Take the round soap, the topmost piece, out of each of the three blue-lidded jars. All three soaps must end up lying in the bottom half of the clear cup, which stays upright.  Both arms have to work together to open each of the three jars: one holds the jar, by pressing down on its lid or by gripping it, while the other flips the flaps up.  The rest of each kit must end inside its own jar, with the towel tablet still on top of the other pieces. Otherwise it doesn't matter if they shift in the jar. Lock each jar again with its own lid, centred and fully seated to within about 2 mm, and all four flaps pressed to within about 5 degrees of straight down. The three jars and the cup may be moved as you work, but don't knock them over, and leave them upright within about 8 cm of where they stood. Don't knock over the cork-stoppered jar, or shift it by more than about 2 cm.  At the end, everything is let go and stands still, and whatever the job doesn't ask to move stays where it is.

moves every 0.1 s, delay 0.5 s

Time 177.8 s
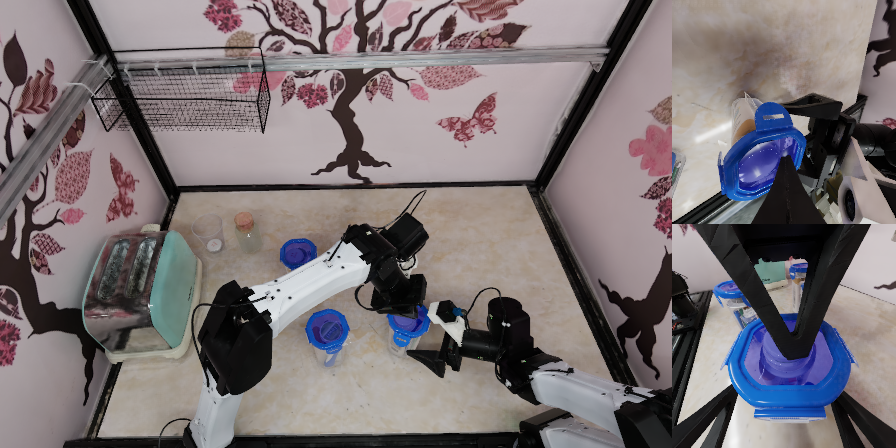C550 R534698340413535534538505592091 L534685343546588489585452478000

R515463497474515497477 L507457520545506495508
R507464500472515493466 L497449505556506495525
R501470502470516491478 L492442496562505494518
R489478500468511489467 L491437489564500489534
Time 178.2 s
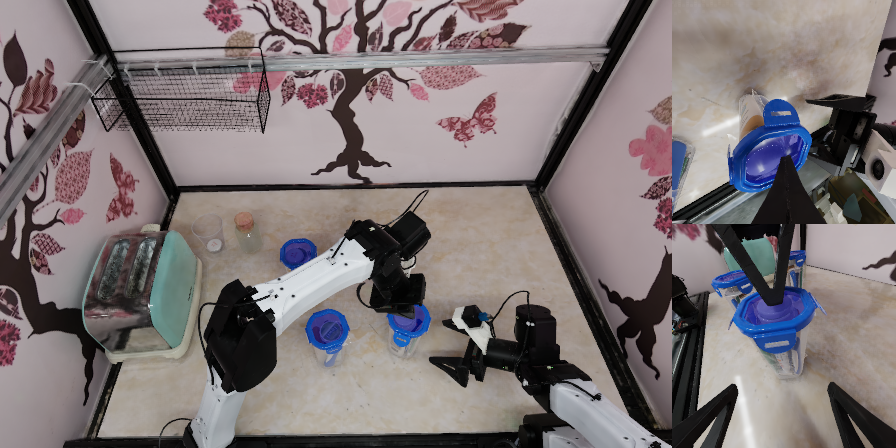C550 R546698336417540539547515587092 L532685343540591490589459478000

R481486499466509488478 L496432488565497483523
R474495498466506487470 L506438484560493473535
R471499497467504487480 L514445479554491465523
R471503500470503487483 L520465485542489459524
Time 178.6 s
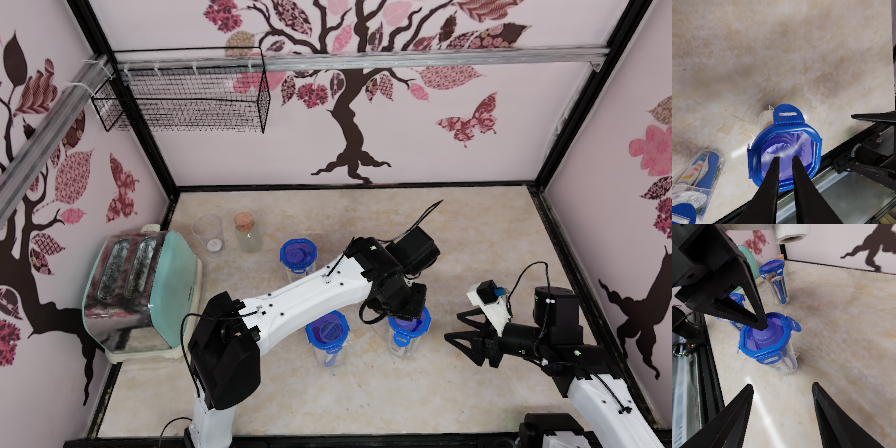C550 R550683338424549542559527576054 L528684343532593520589478459020

R471503503473501488494 L525479492532488455512
R474506507477500490500 L521504507521488465507
R476509510481499492500 L517527514514490477500
R486507505488500495500 L517512512508493480500
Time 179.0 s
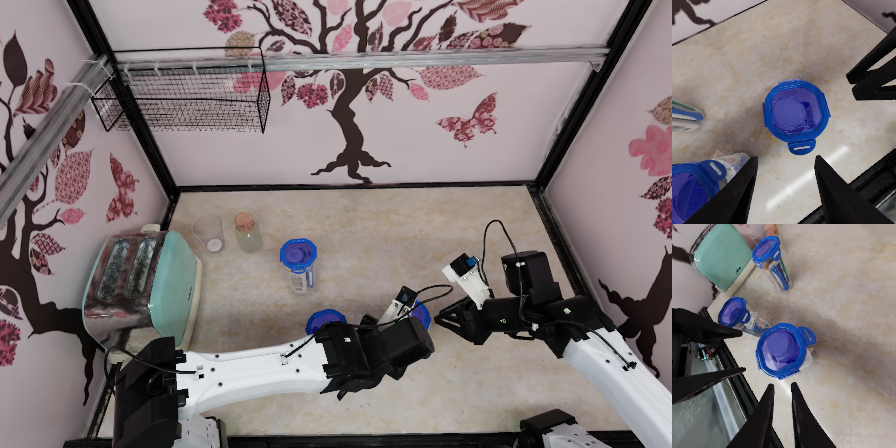C550 R541677339431568526565541564012 L520683331532570564584509447064

R493502500493500497500 L520486508504497478500
R499498496497500498500 L526460505503499474500
R499496497 L525459504502500476500
R499495498 L522463503501500479500
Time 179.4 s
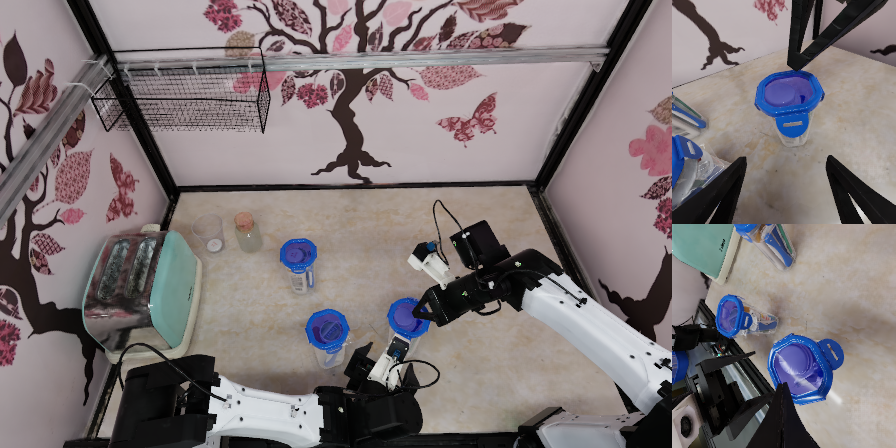C550 R531678342439579506569549553000 L520695327535543583588516455082

R498495498 L520466502500501481500
R498496499 L518469502500501483500
L516474501500501485500
L512485500499501490500
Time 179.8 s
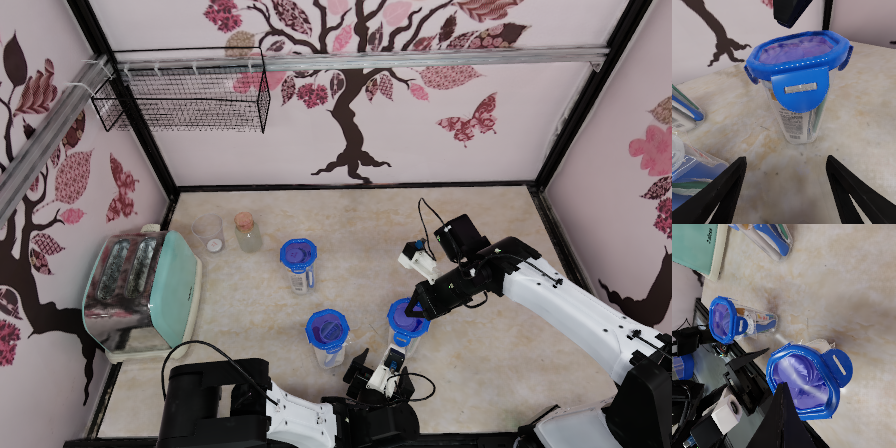C550 R528681343442581500571551548000 L519704329531538587590517460082

L507495499499502496500
L503500498
L501502499
L500502499
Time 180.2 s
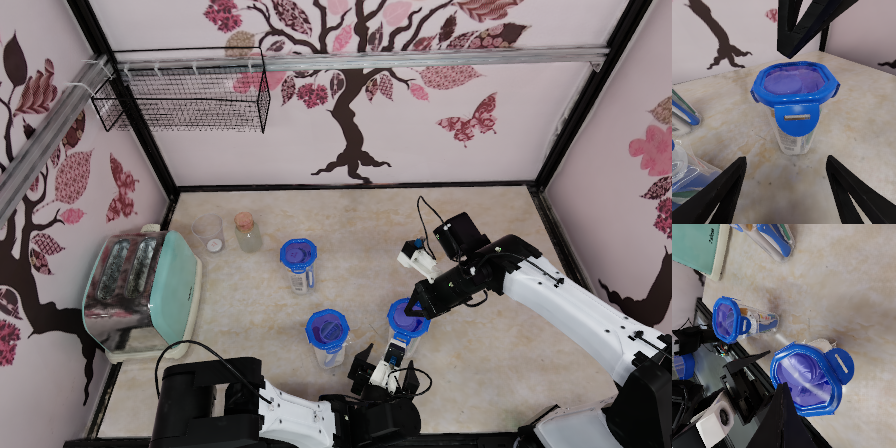C550 R528679343442582500571550549000 L522698329535533588592508461082

hold
hold
L499502500
L498502500
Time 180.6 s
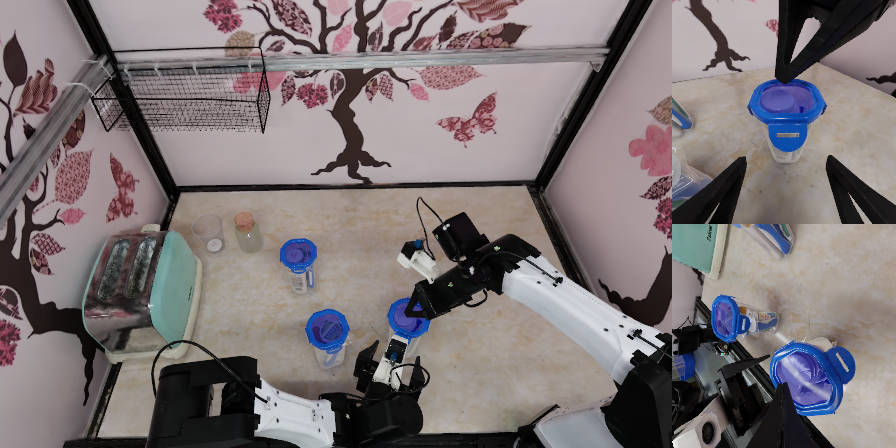C550 R528680342443582499571551548000 L524695329538531587592502460082

L498502500
L498502500
L498502500
R499502502501500501500 L501502505500498501500
